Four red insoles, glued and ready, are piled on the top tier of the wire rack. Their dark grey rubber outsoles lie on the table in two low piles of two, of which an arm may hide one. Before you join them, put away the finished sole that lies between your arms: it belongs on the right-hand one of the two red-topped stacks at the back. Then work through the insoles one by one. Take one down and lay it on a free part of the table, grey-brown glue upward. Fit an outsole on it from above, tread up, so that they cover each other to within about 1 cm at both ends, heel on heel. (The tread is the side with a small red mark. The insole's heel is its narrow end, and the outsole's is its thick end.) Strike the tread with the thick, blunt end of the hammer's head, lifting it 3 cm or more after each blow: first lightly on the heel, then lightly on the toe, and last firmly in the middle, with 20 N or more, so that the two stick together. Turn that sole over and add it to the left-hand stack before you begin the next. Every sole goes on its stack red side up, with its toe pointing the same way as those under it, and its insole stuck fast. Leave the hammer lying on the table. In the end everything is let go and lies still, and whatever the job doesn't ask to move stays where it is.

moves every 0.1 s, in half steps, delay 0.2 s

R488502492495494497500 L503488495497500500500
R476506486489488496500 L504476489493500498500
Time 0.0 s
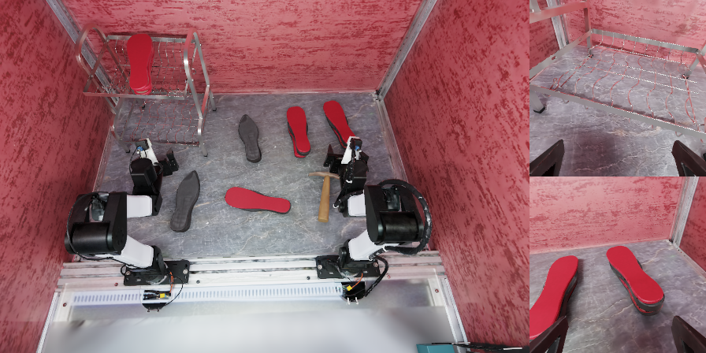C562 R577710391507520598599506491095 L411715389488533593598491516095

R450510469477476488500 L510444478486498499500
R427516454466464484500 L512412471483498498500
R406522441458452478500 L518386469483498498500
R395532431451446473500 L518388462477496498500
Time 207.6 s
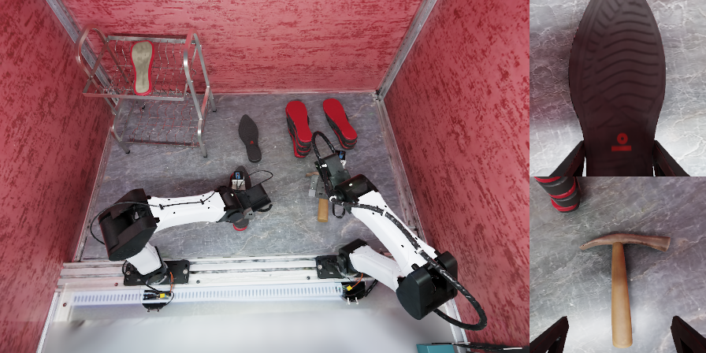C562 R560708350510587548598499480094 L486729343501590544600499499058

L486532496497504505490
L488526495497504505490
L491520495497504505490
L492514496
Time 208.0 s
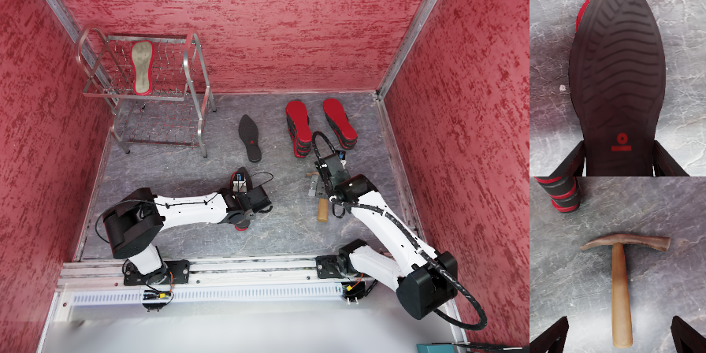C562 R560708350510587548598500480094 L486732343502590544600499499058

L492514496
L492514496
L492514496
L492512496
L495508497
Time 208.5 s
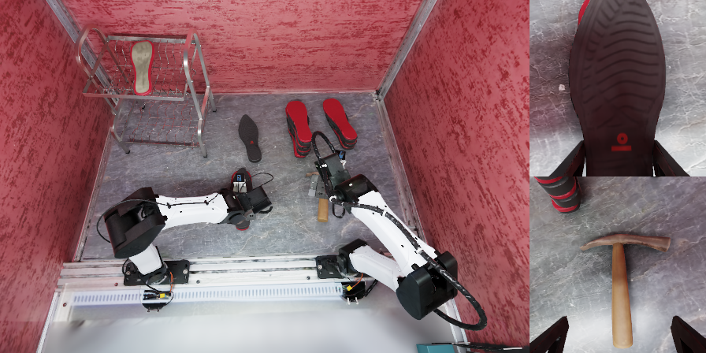C562 R560708350510587548598500480094 L486733343501590544600499499058

L497504500
hold
hold
R501506510500498500470 L499502498499500498539
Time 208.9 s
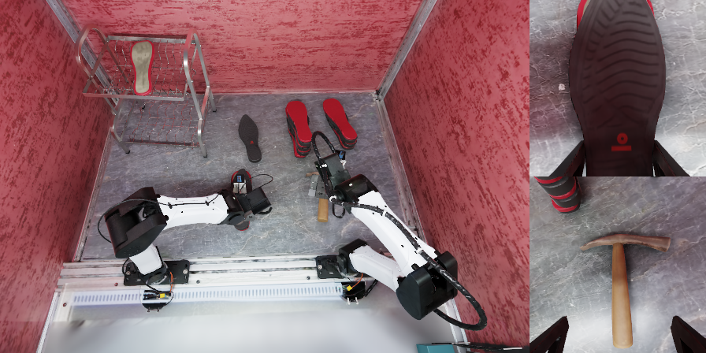C562 R560708350510587548598500480095 L485734342501590543600501497058

R501512520501498502470 L499502498499500498539
R502526537501496502484 L496484498498500501529
R503536547503494500500 L496464498
R503554557502492499500 L494430490493502501500
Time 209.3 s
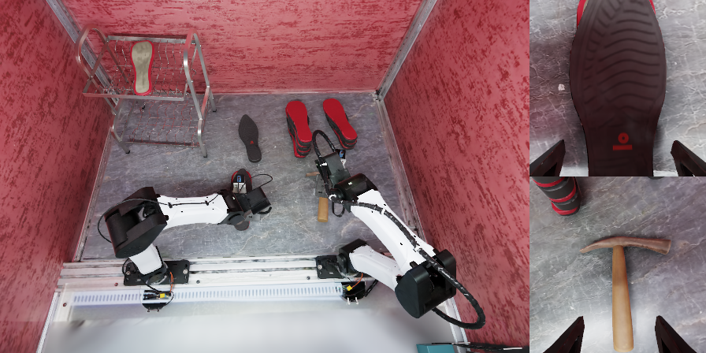C562 R560709352510587549598500479065 L485735343501590543600500497094

R504566561500490500500 L497398484489502499500
R504566561500488500500 L478394490474500488500
R505560559503488500500 L452410496457498483500
R501552548504488502500 L424446496448498478500
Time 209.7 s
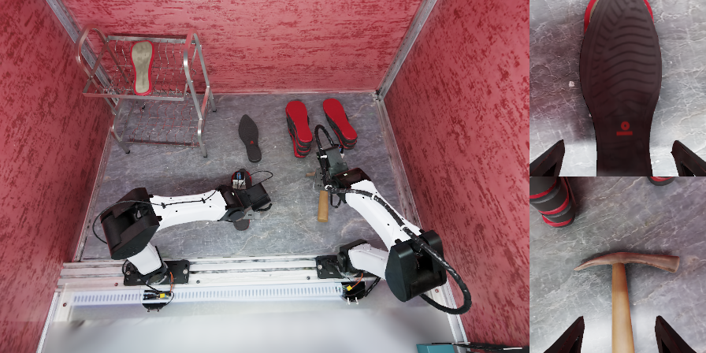C562 R562716361511587548598499479065 L485727342501592539600500497094

R501550538504490502500 L423466492443504472500
R499548524501492502500 L436472486450510459500
R499548514501494502500 L446472485456512448500
R500548503 L449474485468512440500
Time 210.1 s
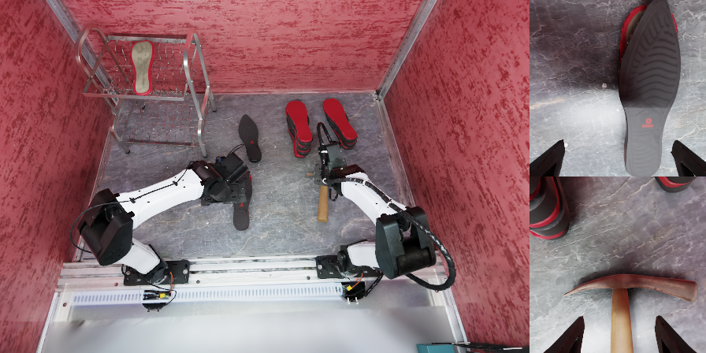C562 R563724369509587549598500482065 L473719346510598519599488506094

R502550496 L454472486478512433500
R502546493 L457468489491510427500
R502544493 L461462496503508422500
R502538490497496500500 L463458505518504422500
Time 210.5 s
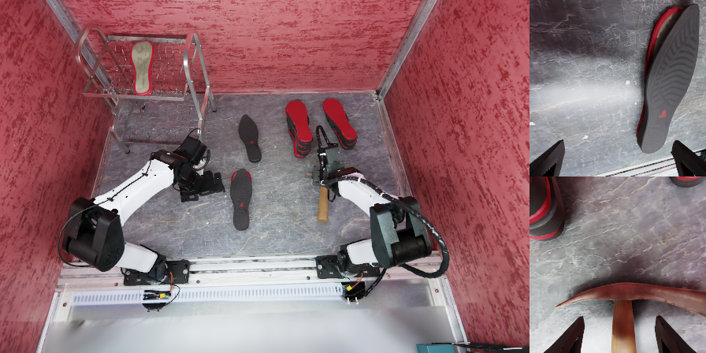C562 R563730371508586550599500483065 L460718348535593504592464514094

R503536487 L463454512531502422500
R503528487494496499500 L466454515542498426500
R503524487 L467452517550494432500
R503520487 L476454518551494442500
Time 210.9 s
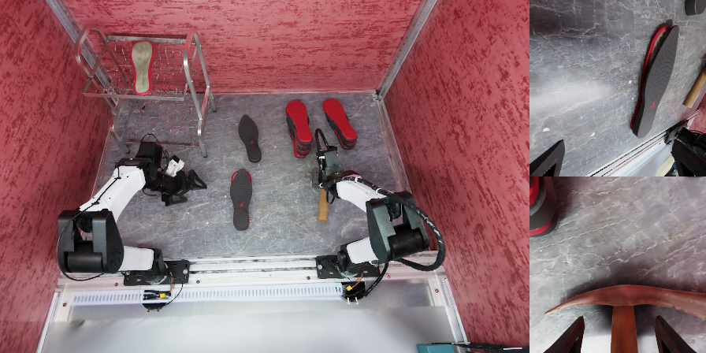C562 R563733371508586550599500484065 L448717349564576510574435520095

R504516486 L481454518551494452500
R504516486 L492456515543498464500
R504516486 L498460510535498473500
R504516486 L505464506526502481500
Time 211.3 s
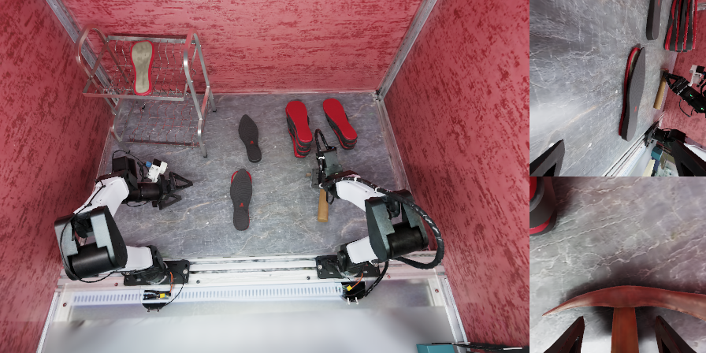C562 R563734371508586550599500484065 L441716351578555529553417514095

R501512489 L509468505520504486500
R501506494 L511470504515504490500
L510474502512504490500
L508476501511502491500
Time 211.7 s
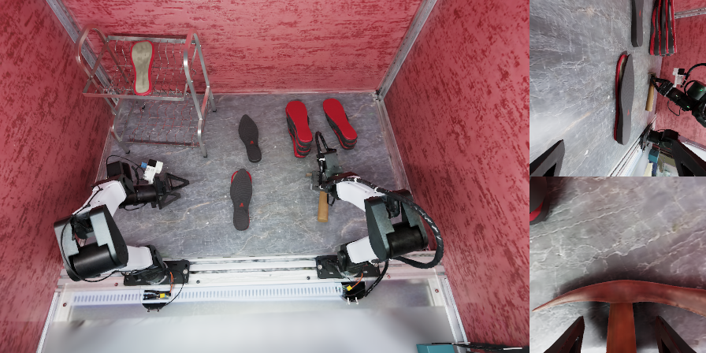C562 R563736369508587549599500485065 L440714352581547534548413507095

L508476501509502492500
L507480499508502494500
L506486501505502496500
L503494500
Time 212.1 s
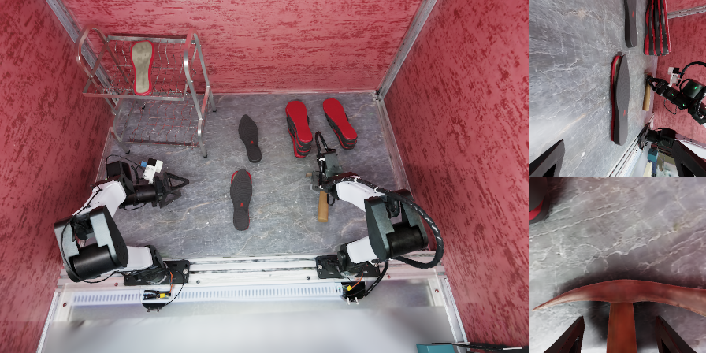C562 R563736369507587548599500485065 L441713352583544535546411504095

hold
hold
hold
hold
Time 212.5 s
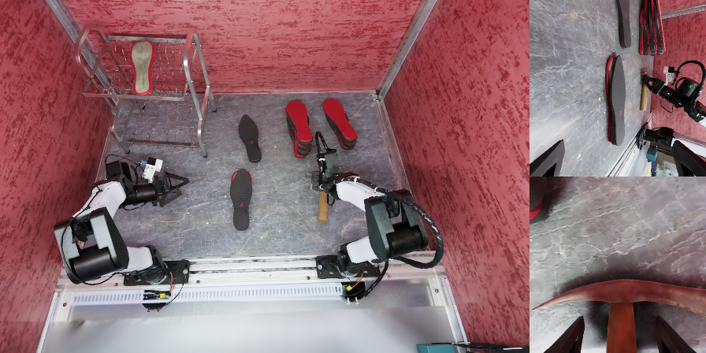C562 R563736369507587548599500485065 L441711352584542535545410502095

R500500500500502500460
R500500500500502500460
R500500500500502500460
R500500500500500500480
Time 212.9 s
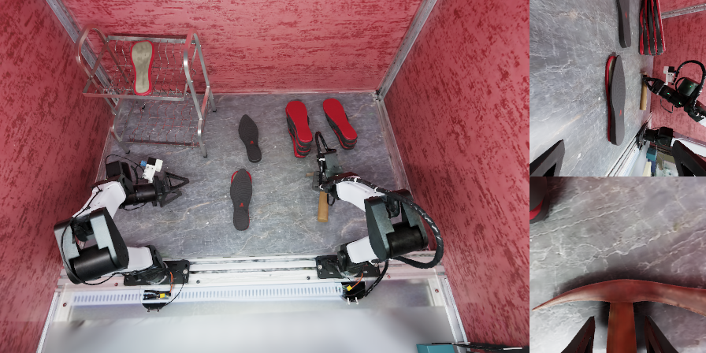C562 R563736369507587548599500485036 L441711352584542535544410502095

R499500498500500500485
R497500500500500500485
R497500500500500500485
hold
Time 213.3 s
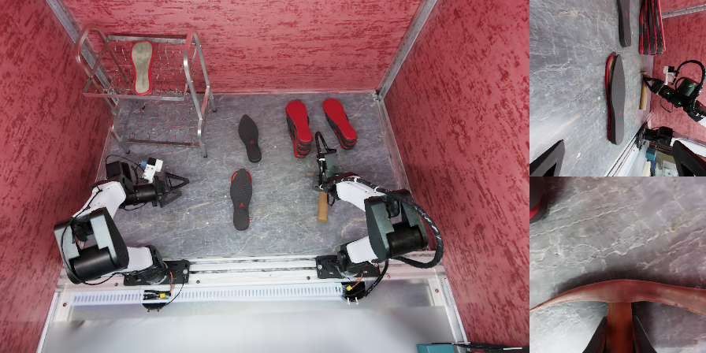C562 R563736369508587548599499485022 L441711352584542535544410502095

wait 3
R503482495497504500490
R508464491496506498490
R499420483505514496490
R489378481515522493490
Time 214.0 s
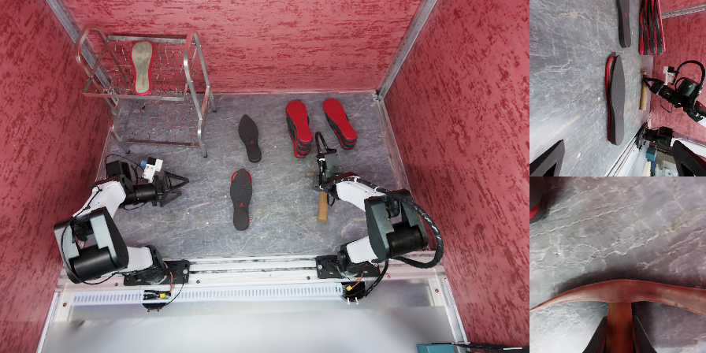C562 R563736369508588548599499484022 L441711352584542535544410502095

R451344489541522497490
R426326499562524500490
R410342492570524509490
R408358486572528518490
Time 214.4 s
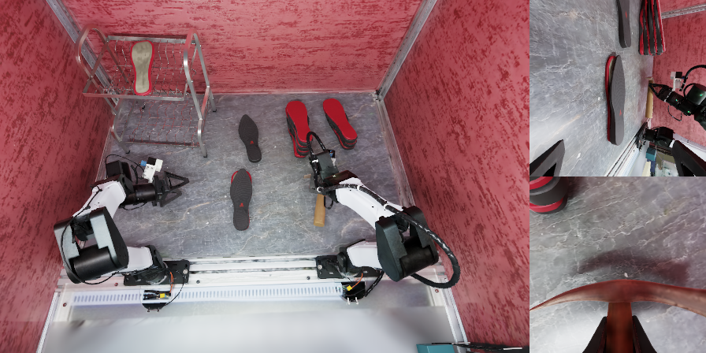C562 R557725362511586549598499481022 L441711352584542535544410502095

R409368485574530529490
R406364485577530540490
R402356486577530555490
R398348487576530566490
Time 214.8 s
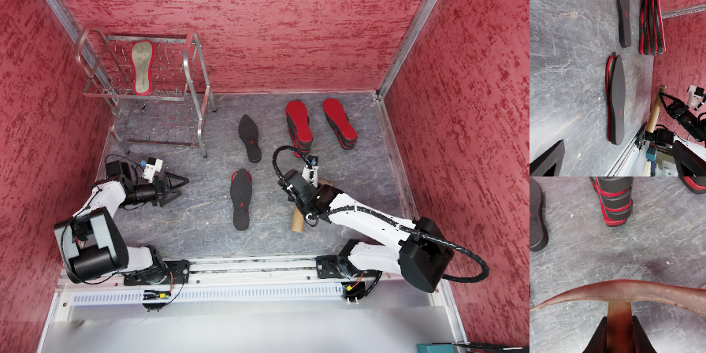C562 R537713354505573568598509483022 L441711352584542535544410502095

R389344486574528582490
R382344481570526590490
R376348471562522605490
R373346463553520617490
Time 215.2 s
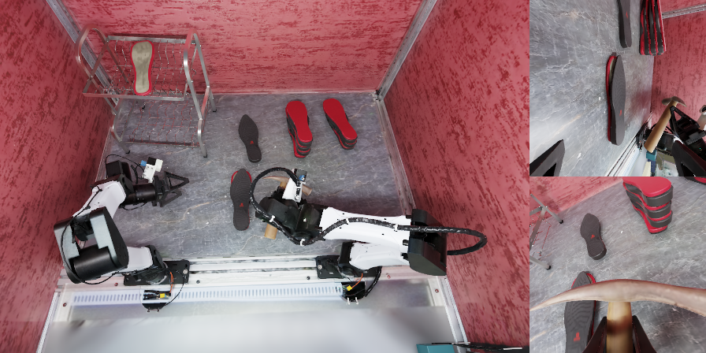C562 R518702345490554584592537487022 L441711352584543535545411502095

R373362457542518622490
R378374454532518622490
R396398459521518610490
R414412465514518601490
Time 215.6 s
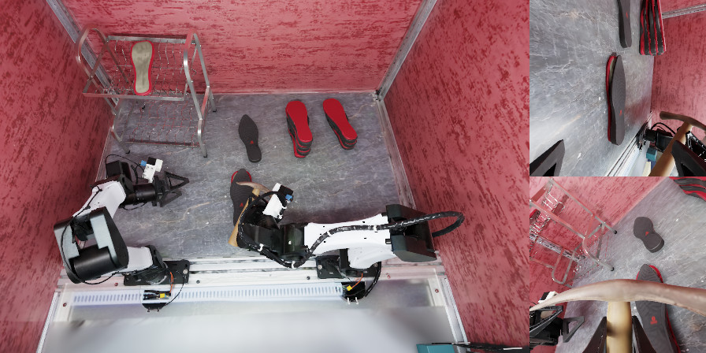C562 R496694336470531590569572498022 L441711352584543535545411502095

R437418477509518586490
R452424483506516576490
R467426489506516560490
R478432492503514547490
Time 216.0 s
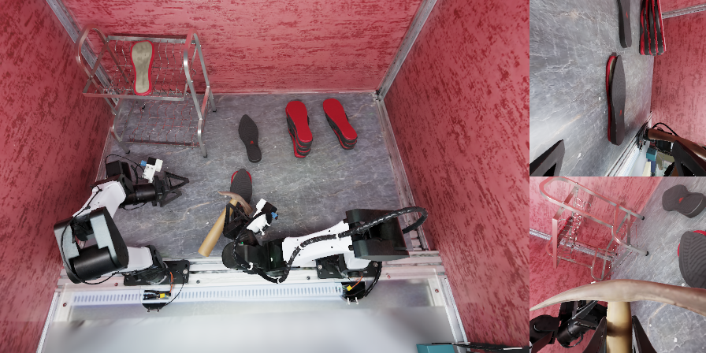C562 R480694328461517591543590501022 L441711352584543535545411502095

R489432499504514539490
R497434503503514531490
R501436504503514529490
R501440504502514524490
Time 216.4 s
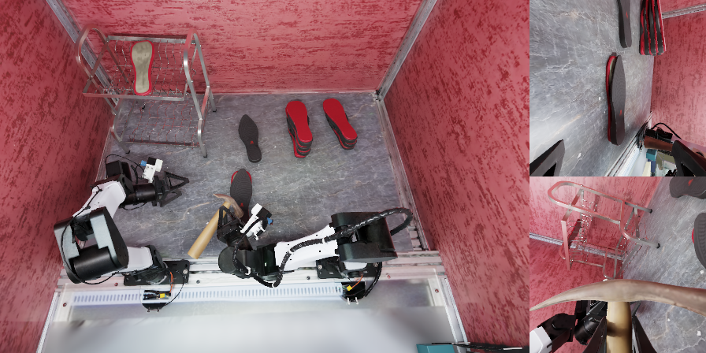C562 R476693327460512591532595501022 L441711352584543535545411502095

R501442504502512524490
R501444504504512523490
R503454503503510519490
R504466502502506512490
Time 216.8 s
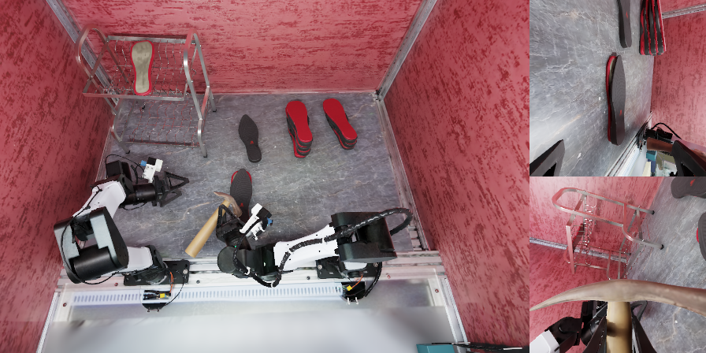C562 R476690327462510592527596501022 L441711352584543535545411502095

R503480500501502504490
R503488500
R502492499
R500492500
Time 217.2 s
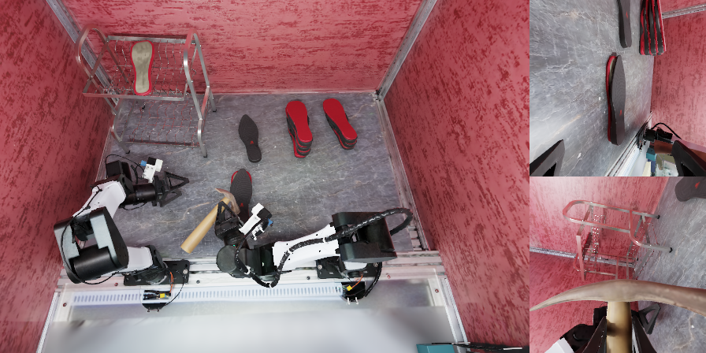C562 R476686327465507594521598501022 L441711352583543535545411502095

R500494500
hold
hold
R497504500
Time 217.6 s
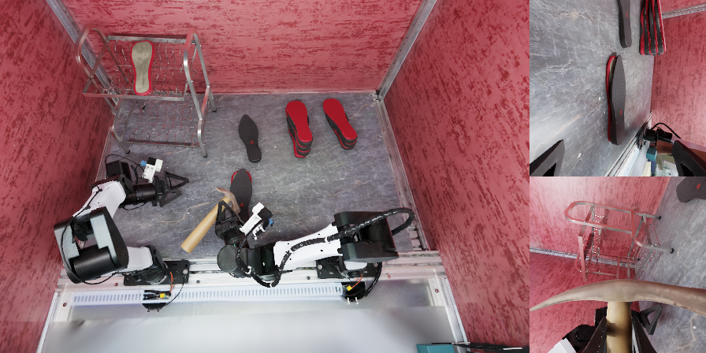C562 R476685327466506594520598501022 L441711352583543535545411502095

R497504500
R497504500
R497504500
R499504498
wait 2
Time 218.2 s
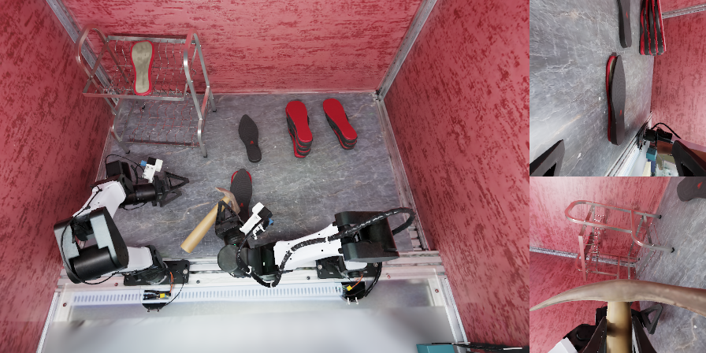C562 R476685327465506593520598501022 L441711352583543535545411502095

hold
R509524505
R519546510
R518574509
R511592507
R499600506
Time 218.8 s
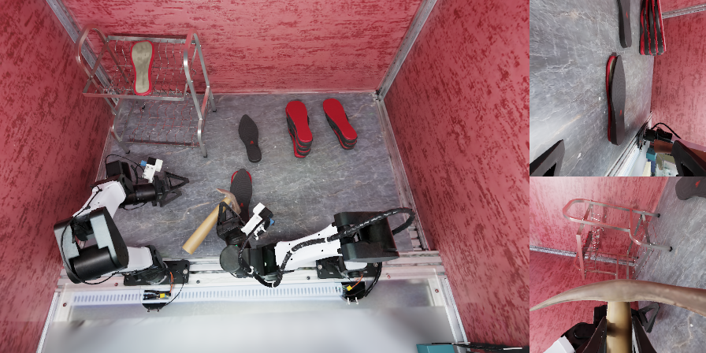C562 R477688327464507593521598501022 L441711352583543535545411502095

R499604506
R502598506
R504590505501502507490
R507562505501504507490
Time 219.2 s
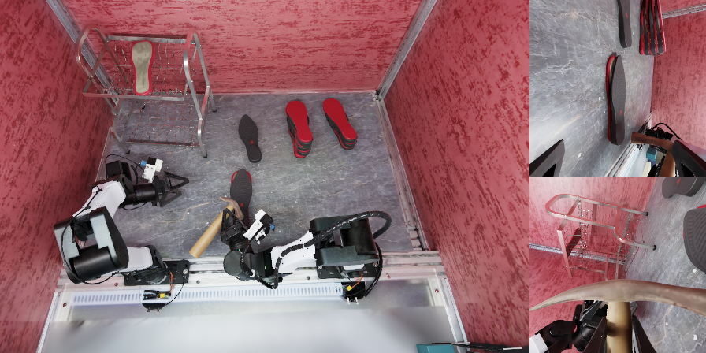C562 R478702327463507593523597501022 L441711352583543535545411502095

R509534505501504507490
R511476507
R512438505
R511414517
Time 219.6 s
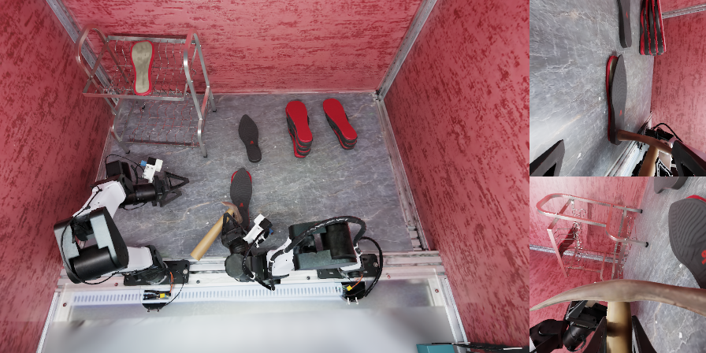C562 R477709327463506593520598502022 L441711352583543535545411502095

R508402525
R500440565
R497484599500500487490
R494516633500498484490
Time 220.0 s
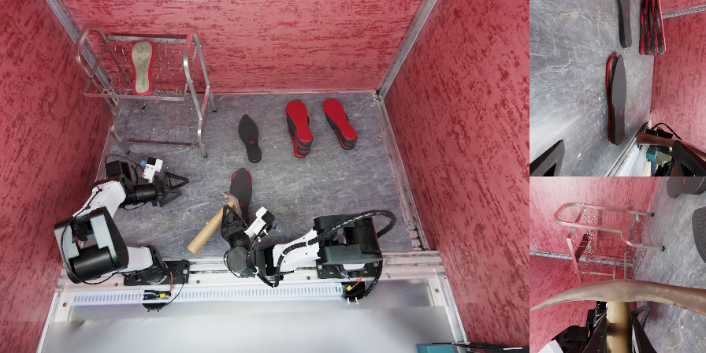C562 R478694330465504593514599501022 L441711352583543535545411502095

R488522648500494487490
R478524636501490494490
R468524623502486499490
R464520582503484503490
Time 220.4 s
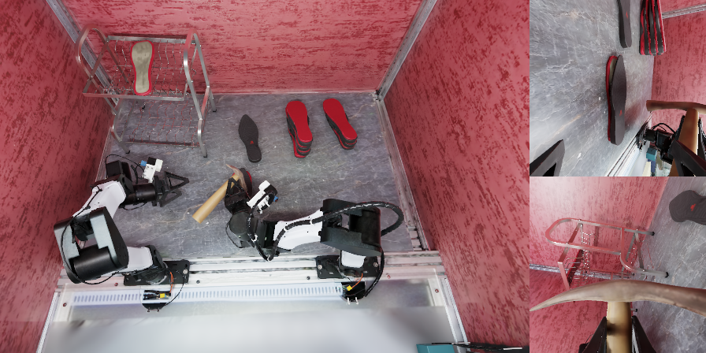C562 R481694353471507595521598499022 L441711352583543535545411502095

R464510551502484506490
R470510520505486509490
R474516506505490512490
R478540502505492512490
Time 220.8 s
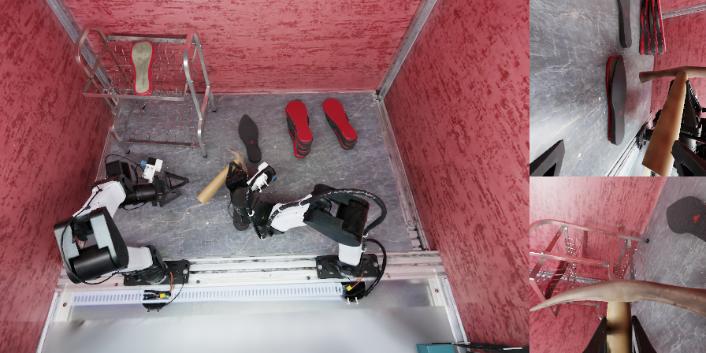C562 R480699367469511595526597497022 L441711352583543535545411502095

R484560503505494512490
R488572502505496512490
R494576499505496512490
R499546498505498512490
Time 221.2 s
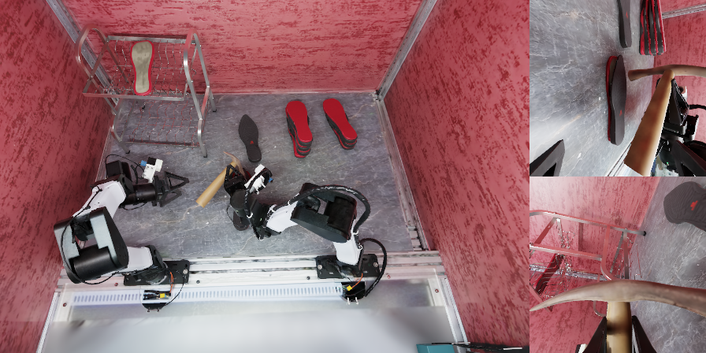C562 R478707367466511593525597498022 L441711352583543535545411502095

R503520497505498512490
R503478497501498507490
R502436496499498506490
R503412487
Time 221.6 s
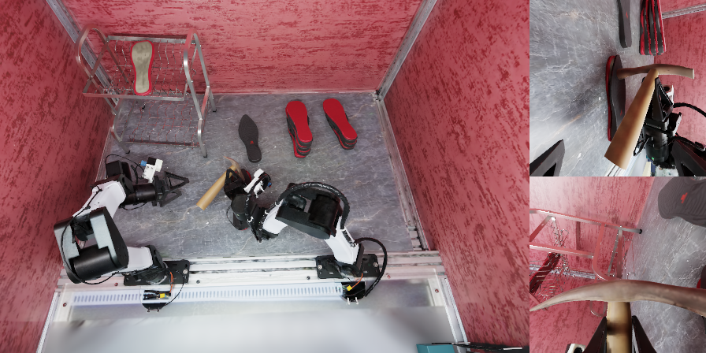C562 R477712368466508594523597500022 L441711352583543535545411502095

R503388479502498509490
R501402452503498510490
R498430426499498506490
R498458410
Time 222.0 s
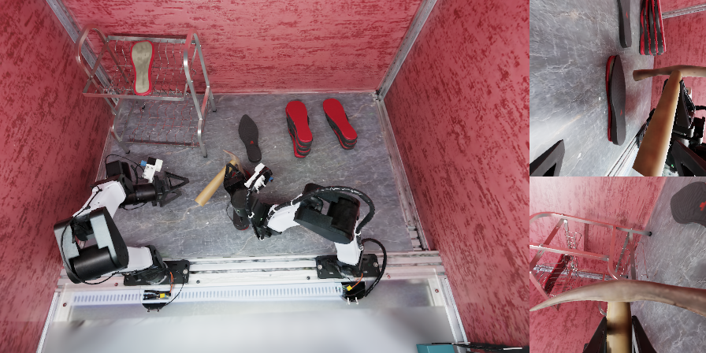C562 R478699366465508594523597500022 L441711352583543535545411502095

R506474411
R518490443498508501490
R522500474498510501490
R522506495500510503490
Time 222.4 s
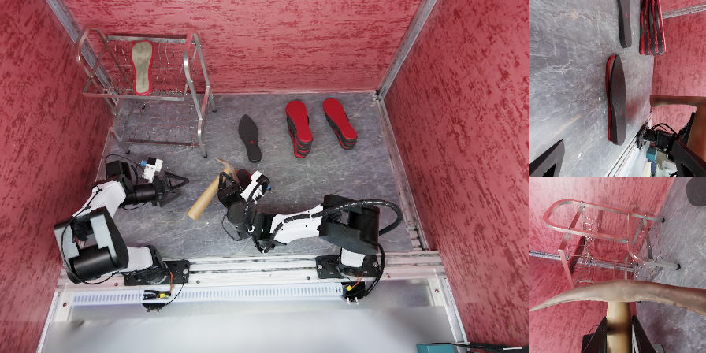C562 R475690351460507592522598502022 L441711352583543535545411502095

R521506503500510503490
R515606503499508506490
R513708503501506507490
R510692502499504506490
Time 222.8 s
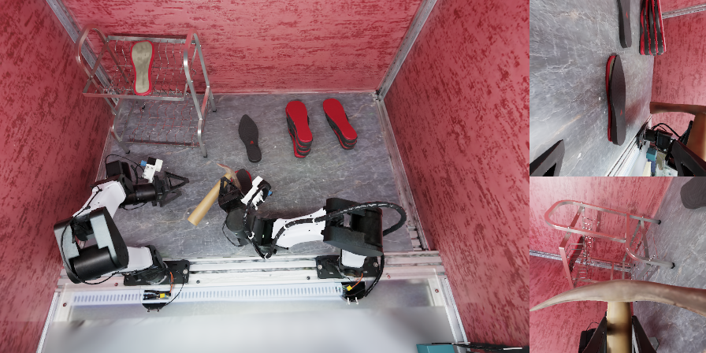C562 R476691349463507592523597502022 L441711352583543535545411502095

R514614498
R518454500501502510490
R515402503
R513390503
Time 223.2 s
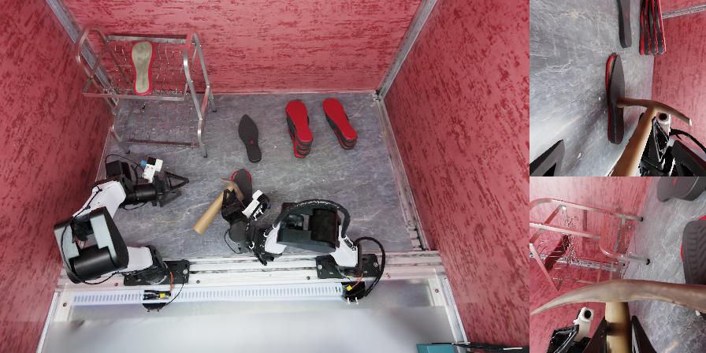C562 R476712349464506593522598502022 L441711352583543535545411502095

R508402504498500507490
R501464504
R498512504495500491490
R498524504495500491490
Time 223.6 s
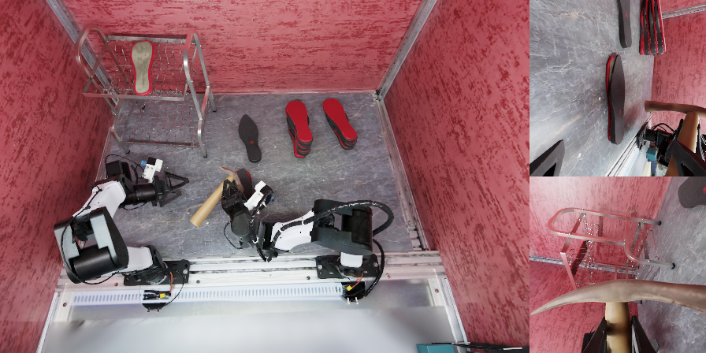C562 R477693348464503593517599503022 L441711352583543535545411502095

R498514504
R497506505
R495500504499500506490
R495500504499500506490
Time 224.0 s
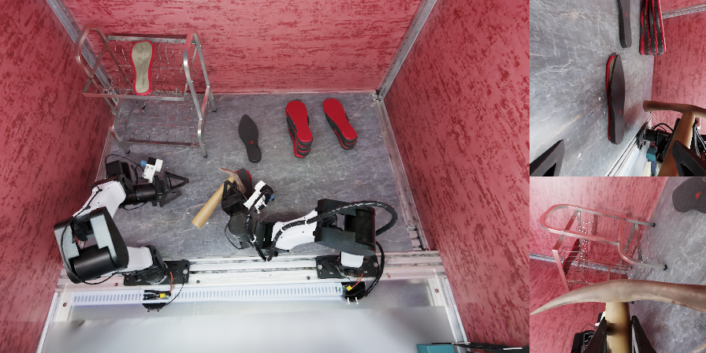C562 R478696348465507593523597501022 L441711352583543535545411502095

R497500503
R497500503
R496500501
R496500501
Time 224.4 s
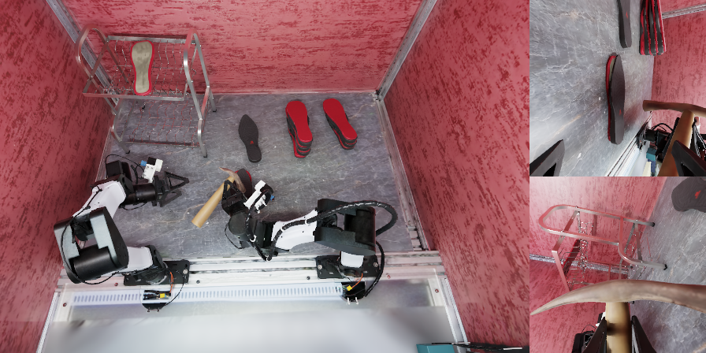C562 R478696349464508593522597501022 L441711352583543535545411502095

hold
hold
hold
hold
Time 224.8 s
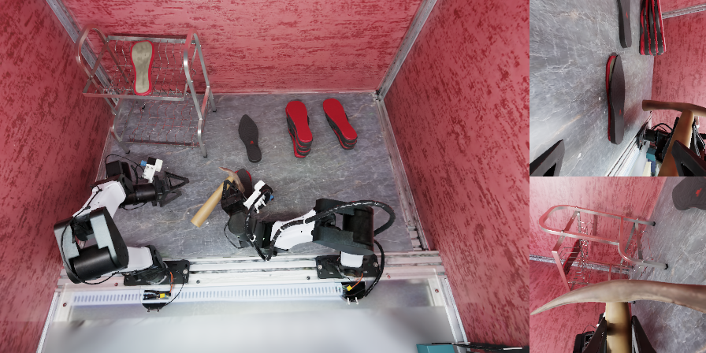C562 R477696349464507593521598501022 L441711352583543535545411502095

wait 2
R517510504501502486490
R532518507500502472490
R574544514497502437490
R611566517494502406490
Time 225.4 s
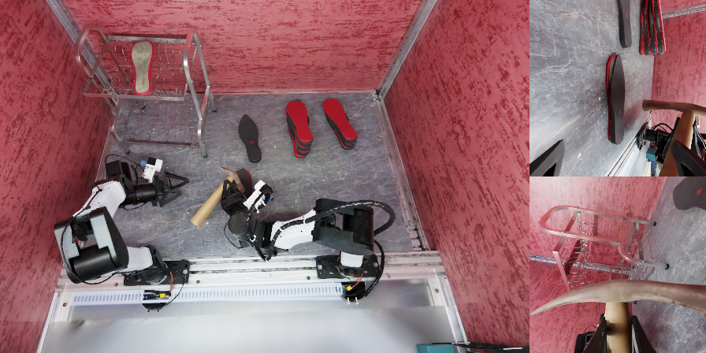C562 R477696349465507593522598501022 L441711352583543535545411502095

R646570521487502391490
R659570521483500386490
R664574519473496390490 L512500498492504506500
R668580514466492390490 L520502496483508514500
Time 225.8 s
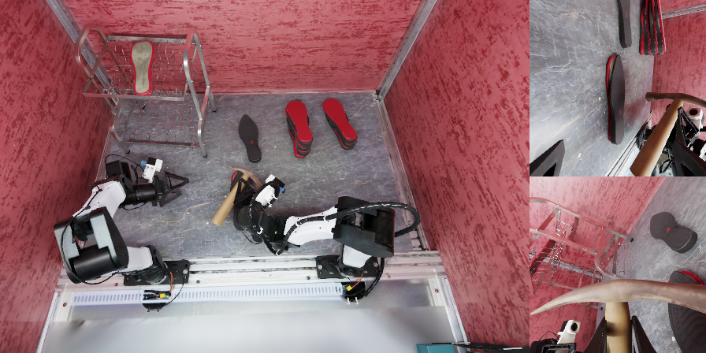C562 R492701353471521593553585497022 L441711352583543535545411502095

R668586511456488394490 L542506494469514534500
R667588506449484399490 L555510488454516551500
R666588502441480408490 L564514483451512567500
R662584497438476416490 L557518481454504575500
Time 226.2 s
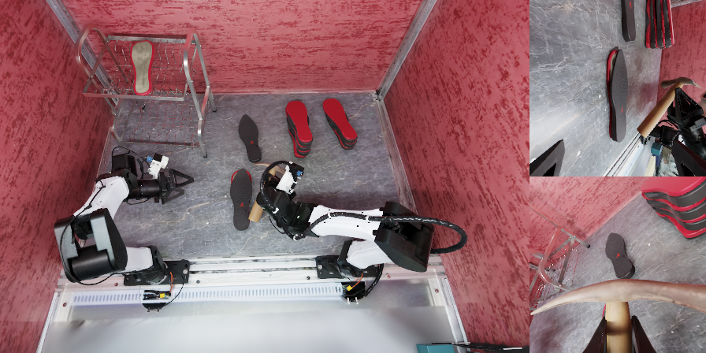C562 R515706360485543589582555487022 L446711353582552526553415502095

R656574500435476432490 L550524482463496580500
R649560503435476445490 L545526486473490586500
R628540516446480464490 L542524491490486584500
R610530525457484476490 L541520497504484583500
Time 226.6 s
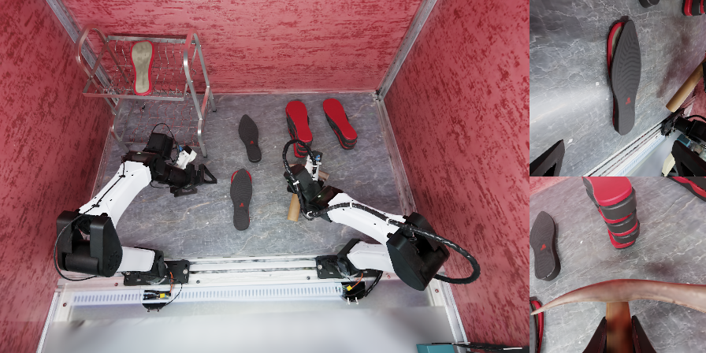C562 R542716365502569572596520478022 L461709351561579506579438503095

R578544518466484484490 L541514502520480577500
R555556509473486489490 L543510511532480570500
R525568492478486492490 L541506515543478558500
R506572485485488494490 L538502518550480550500
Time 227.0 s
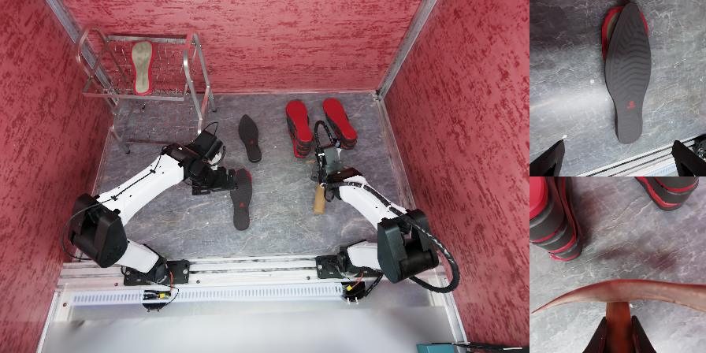C562 R562721372510581557597506475022 L474711349530595507595470497095

R500562482491490495490 L529498520551480539500
R504556476492494496490 L528494524550482529500
R507546474491496495490 L515492524542484519500
R508540472489498493490 L506492523534486513500
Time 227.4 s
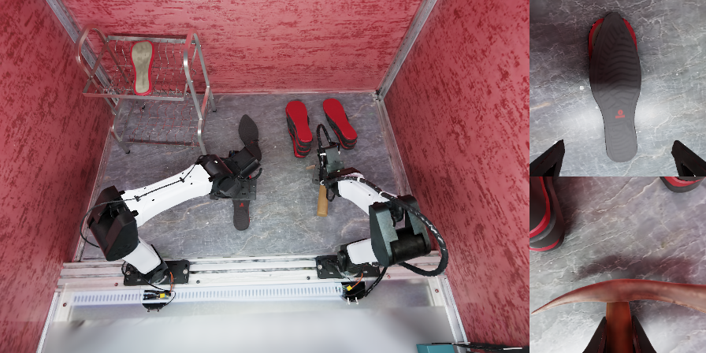C562 R563730372509585552598503479022 L485712347509596526599492493095

R508534472489498493490 L496490524525486508500
R508528472489498493490 L492492522519488505500
R508524472491498495490 L493494519514490504500
R509522474491498495490 L493496514511492504500
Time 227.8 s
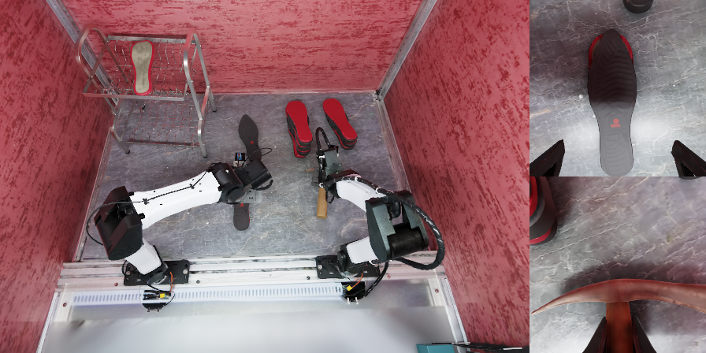C562 R563733372508585551598503480022 L487712348503593537600498495095

R508522472491498495490 L492496512509492505500
R510522471489498493490 L493498511508492504500
R509520474491500495490 L495498509508494504500
R506512482493500495490 L497498505504496502500
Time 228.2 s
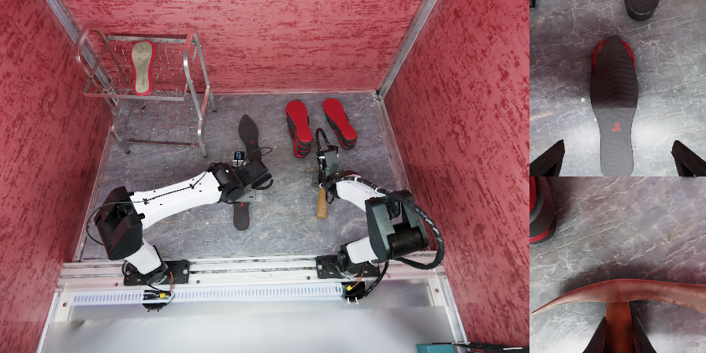C562 R563734371508586551598502480022 L487711349502592540600499497095

R507508486495500497490
R507508486495500497490
R507506489
R504504492
